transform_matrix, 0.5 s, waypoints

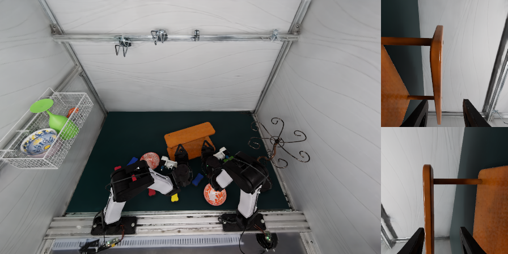R 372 -147 121, 99 8 -7, -6 -3 -100, 43. L 329 -6 153, 99 12 2, -2 5 100, 43. Camera -131 -45 879, 64 -2 -76, -2 -100 1
right matrix: 0.084 -0.063 0.994 0.372 -0.996 -0.030 0.083 -0.147 0.024 -0.998 -0.065 0.121; gripper: 0.043
left matrix: -0.116 -0.023 0.993 0.329 0.992 0.053 0.117 -0.006 -0.055 0.998 0.016 0.153; gripper: 0.043

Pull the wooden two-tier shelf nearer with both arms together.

right matrix: 0.096 -0.002 0.995 0.378 -0.995 -0.002 0.096 -0.144 0.002 -1.000 -0.003 0.140; gripper: 0.042
left matrix: -0.098 -0.003 0.995 0.329 0.995 0.008 0.098 -0.009 -0.008 1.000 0.003 0.141; gripper: 0.042
